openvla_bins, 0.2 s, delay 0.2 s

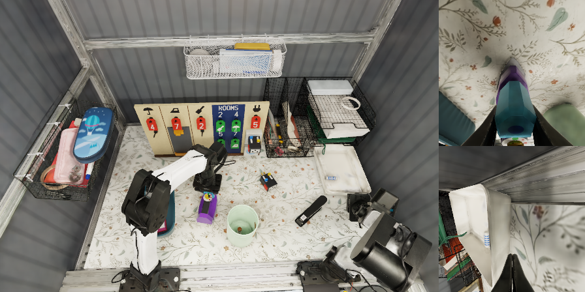R 530 223 899, 18 -7 98, 1 100 7, 0. L -41 184 906, 4 62 78, 98 11 -14, 42. Camera 900, -2 -61 -79

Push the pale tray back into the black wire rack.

128 128 128 128 128 128 0 130 123 125 132 130 126 0
